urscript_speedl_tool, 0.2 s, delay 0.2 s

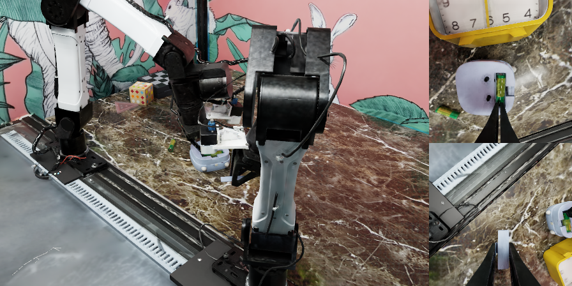R 45 491 685, -43 90 6, -8 -11 99, 20. L -27 522 846, 21 97 9, 34 1 -94, 3. Camera 579, 0 51 86, 100 0 0

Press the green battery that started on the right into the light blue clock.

speedl(in_tool([0.000, 0.000, 0.000, 0.00, 0.00, 0.00]), a=5) # right
rq_move(207) # right
speedl(in_tool([0.018, 0.007, -0.014, -0.02, 0.10, -0.01]), a=5) # left
rq_move(250) # left
